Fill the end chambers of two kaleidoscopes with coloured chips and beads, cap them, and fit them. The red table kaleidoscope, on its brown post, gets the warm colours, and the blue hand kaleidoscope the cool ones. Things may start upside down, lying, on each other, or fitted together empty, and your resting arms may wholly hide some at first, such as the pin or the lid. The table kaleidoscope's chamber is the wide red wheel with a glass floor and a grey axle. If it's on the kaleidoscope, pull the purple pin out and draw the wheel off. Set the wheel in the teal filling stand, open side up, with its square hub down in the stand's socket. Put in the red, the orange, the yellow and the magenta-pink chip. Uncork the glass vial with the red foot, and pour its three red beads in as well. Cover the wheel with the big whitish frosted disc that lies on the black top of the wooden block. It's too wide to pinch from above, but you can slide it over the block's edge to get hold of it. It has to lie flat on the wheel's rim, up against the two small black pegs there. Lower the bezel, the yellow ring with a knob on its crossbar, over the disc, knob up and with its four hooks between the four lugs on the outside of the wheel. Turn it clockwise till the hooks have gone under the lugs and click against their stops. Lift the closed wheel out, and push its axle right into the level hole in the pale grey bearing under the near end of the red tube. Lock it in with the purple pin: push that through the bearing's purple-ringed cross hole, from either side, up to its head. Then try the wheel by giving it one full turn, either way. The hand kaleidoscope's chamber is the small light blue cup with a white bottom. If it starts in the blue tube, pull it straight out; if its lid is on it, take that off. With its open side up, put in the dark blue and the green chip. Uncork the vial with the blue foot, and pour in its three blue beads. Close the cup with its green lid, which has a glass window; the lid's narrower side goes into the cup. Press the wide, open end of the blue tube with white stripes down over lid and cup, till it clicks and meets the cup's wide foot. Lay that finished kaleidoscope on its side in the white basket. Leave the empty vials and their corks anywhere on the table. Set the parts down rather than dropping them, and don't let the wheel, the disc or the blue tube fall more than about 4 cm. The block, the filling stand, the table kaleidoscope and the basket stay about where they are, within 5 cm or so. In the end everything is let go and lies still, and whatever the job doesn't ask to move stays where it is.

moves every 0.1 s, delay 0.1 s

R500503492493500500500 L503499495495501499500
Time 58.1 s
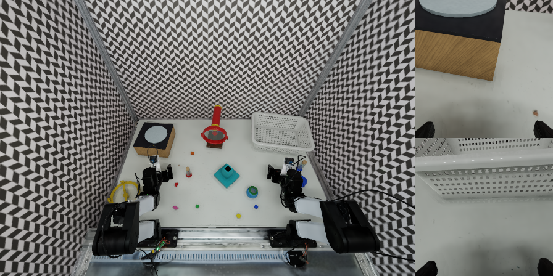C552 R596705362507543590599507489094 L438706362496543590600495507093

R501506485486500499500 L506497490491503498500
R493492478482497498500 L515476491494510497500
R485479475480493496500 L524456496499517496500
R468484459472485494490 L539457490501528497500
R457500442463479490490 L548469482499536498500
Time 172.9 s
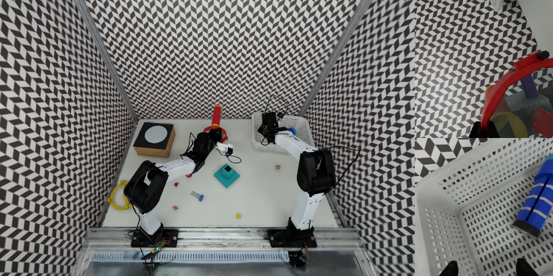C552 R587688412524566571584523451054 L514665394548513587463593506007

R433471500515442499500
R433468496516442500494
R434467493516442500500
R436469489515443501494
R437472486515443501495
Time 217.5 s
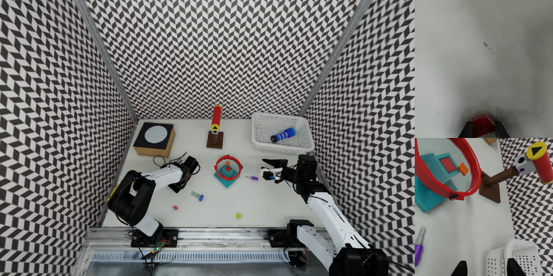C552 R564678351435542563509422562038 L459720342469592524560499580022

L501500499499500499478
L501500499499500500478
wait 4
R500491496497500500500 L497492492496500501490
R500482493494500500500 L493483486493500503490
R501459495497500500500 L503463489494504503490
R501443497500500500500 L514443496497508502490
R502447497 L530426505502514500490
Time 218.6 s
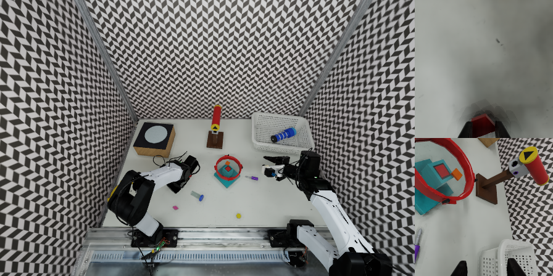C552 R564669351435543563509422562038 L459716340467593518560506579022

R501458496499500500500 L538420506503519499490
R501478495497500500500 L545426506502524499490
R502490496496500500500 L550433507502526500490
R502498497496500500500 L561451509501532500490
R502500498497500500500 L571468510501536501490
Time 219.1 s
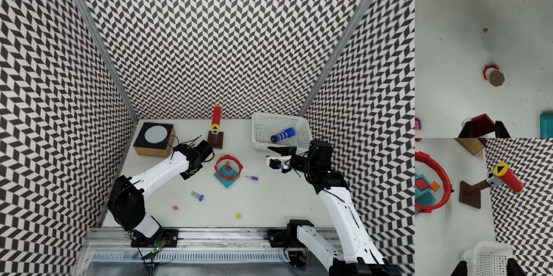C552 R564653351435541564509420560038 L482685347482592534582495557022

R502501499 L576489510500540503490
L580498511501542502490
L583503515503542501490
L587504519505543499490
L567512516505534498490
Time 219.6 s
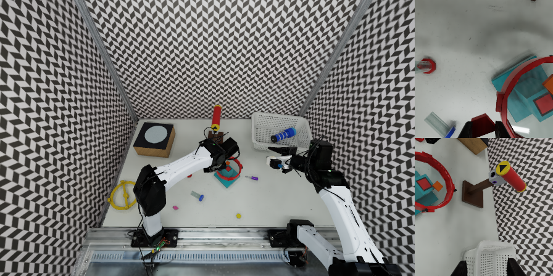C552 R565653351435542564509422561038 L512687350496593536599500510022

L546520510504525499490
L523519505504515499490
L511517503503508499490
L508511502503505499490
L508505502503503498490
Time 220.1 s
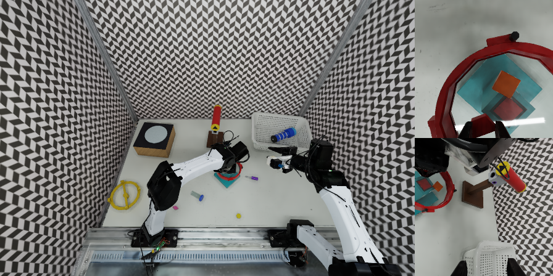C552 R564653350435542563509422561038 L520696352502593536600502490022

L508501503503502498490
L506499502502501498490
L506499501502501498514
L505498501502501499508
L505498501502501499507
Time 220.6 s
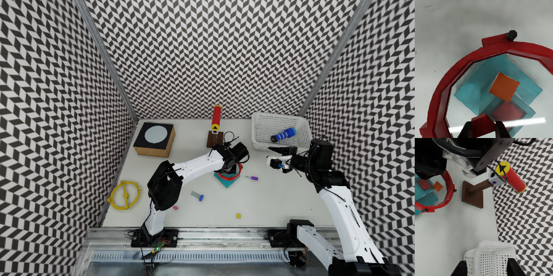C552 R565653351435542563509422561038 L521697352503593537599501489027

L504498501
L503499501
L501499501
hold
hold
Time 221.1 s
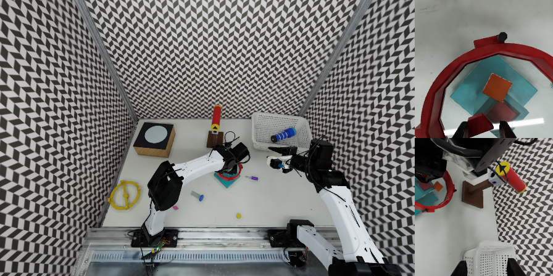C552 R565653351435542563509422561038 L522697352505593538599500488030

hold
hold
hold
L494493496499500502500
L490486491496500505500
L488466490495501502500
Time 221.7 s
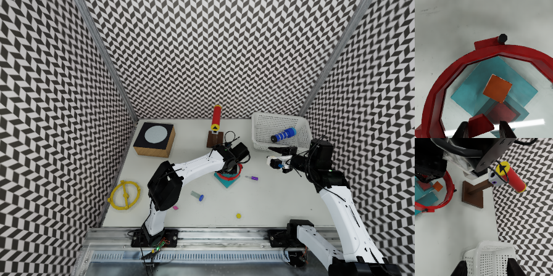C552 R565653351435542563509422561038 L522696352503593537599501488030

L490446491496501498500
L473453480491502498500
L453465466487503499500
L433478454482503502506
L425486449480503503506
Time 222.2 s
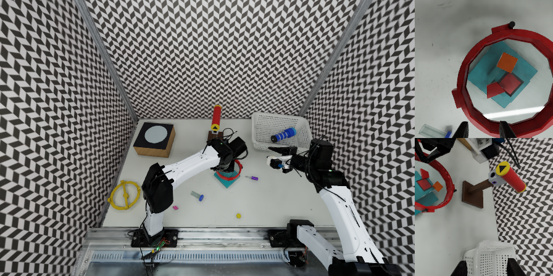C552 R565653351435542563509422561038 L511684345502596529599502486032

L429491449479504502506
L431494448479505502500
L433494448480506501500
L434494448482506500500
L438496452486506498500
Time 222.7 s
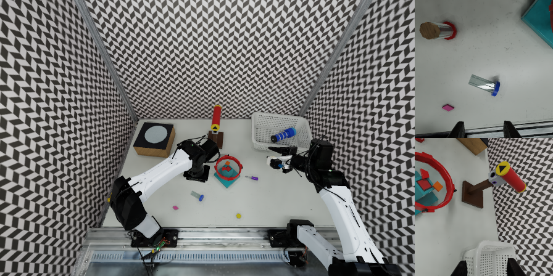C552 R565653351435542563509422561038 L486683330498600509598503483038

L441498456489506496500
L453513465491506496500
L464526472492506497500
L479541478490506499500
L490547485490505499500
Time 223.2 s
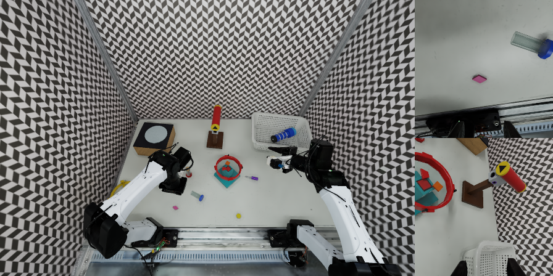C552 R565653351435542563509422561038 L463689316497600496598502479038

L497541491492503499500
L499535495494501498500
L502523498496500498500
L502514498497499497500
L503506499498499497500
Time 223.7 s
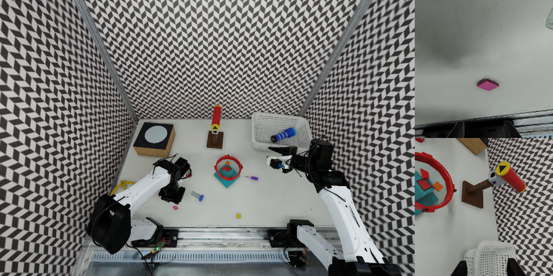C552 R565653351435542563509422561038 L460704312492599486597504474038

L503502498499499497500
L502499497498498497500
L502499496498498497500
L502498495498498498500
L502498495498498498500
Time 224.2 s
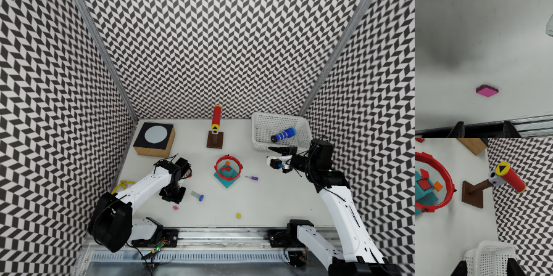C552 R565653351435542563509422561038 L460706313493599486597503474038

L501498495498498498500
L500498496
L499498496
L499499497
L499499498
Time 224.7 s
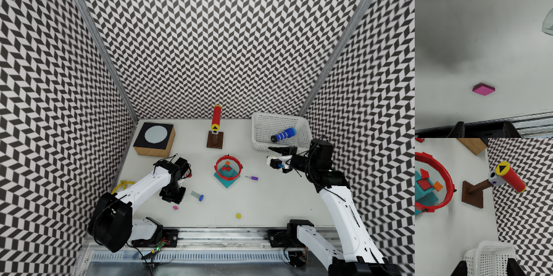C552 R565653351435542563509422561038 L461705312495599484597501475038

hold
hold
hold
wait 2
L501501500500493500505
L501502500500485499505
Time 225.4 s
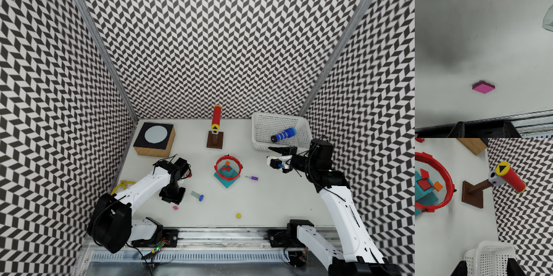C552 R565653351435542563509421561038 L460705312496599484597501476040

L501503500500472499505
L500504501501462498500
L501504503501456498500
L501505504502453499500
L502505505502451499505
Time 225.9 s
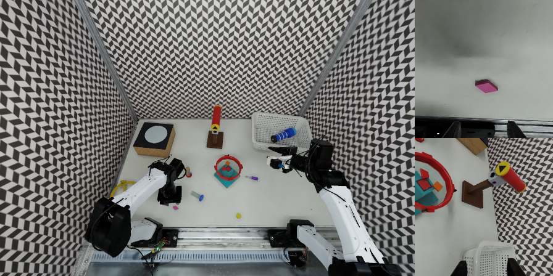C552 R565653351435542563509421561038 L459707311503598483598501519044

L502506506502450499505
L502507508503453499500
L503510509503456499500
L505516507503469499500
L506520504502481499500
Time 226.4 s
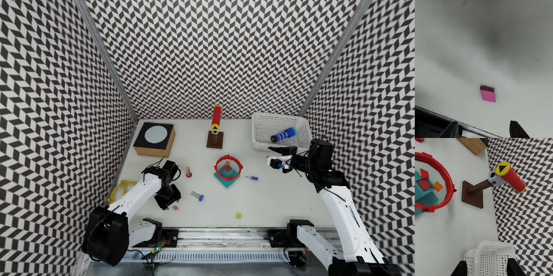C552 R565653351435542563509421561038 L459709311510599487577501564049

L507521505502491499500
L508519506503496499500
L507518505502498499500
L505519502500499500500
L504513502
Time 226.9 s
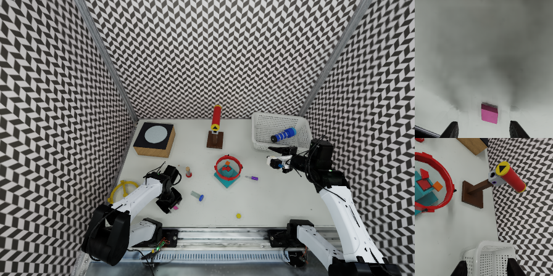C552 R565653351435542563509421561038 L460717310511599488568501573049

L504508504
L504503505
L503502504
L503502503
L503502502
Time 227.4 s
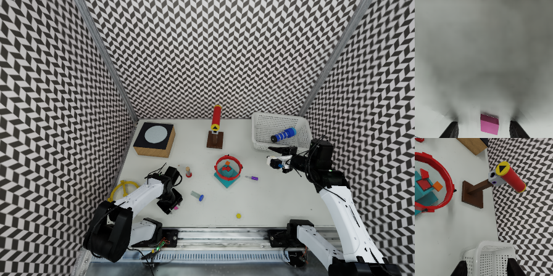C552 R565653351435542563509421561038 L460719310511599488567501574049

L502502502
L501501502
L501501501501500499460
L501500501501500499460
L500500500500500500468
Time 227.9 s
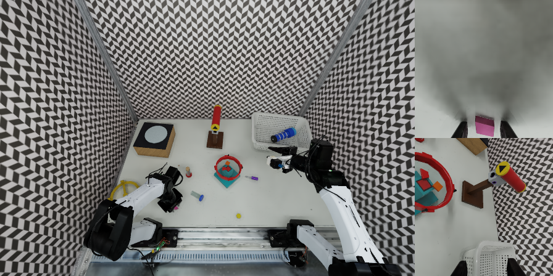C552 R565653351435542563509421561038 L461719311512599489568500574015

L499500498499500500485
L498500499499500501486
L498500499500500501486
L499500498
hold
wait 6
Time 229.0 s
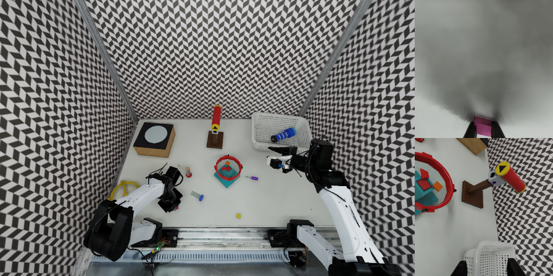C552 R565653351435542563509421561038 L461719311512599489568500574015

hold
L497492493497500501490
L495483487494500502490
L503465495495500501490
L513448507498499500490
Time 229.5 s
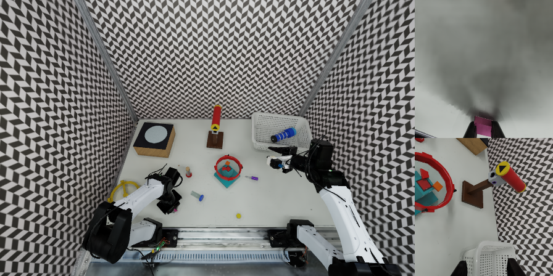C552 R565653351435542563509421561038 L460716307510598484568505573015

L528435521502497499490
L534432523501495500490
L540436524500492500490
L543442525499490500490
L551454529499489500490
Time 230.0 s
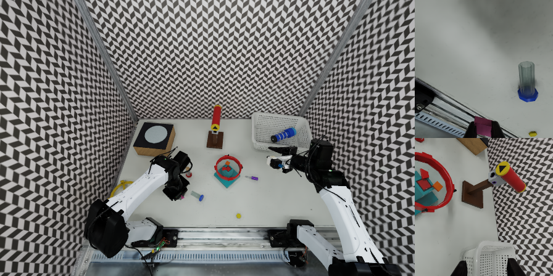C552 R565653351435542563509421561038 L473693317512599490568500574015

L558463533499488500490
L564479537499487500490
L566489539499487499490
L566499539499487500490
L567505539500487500490
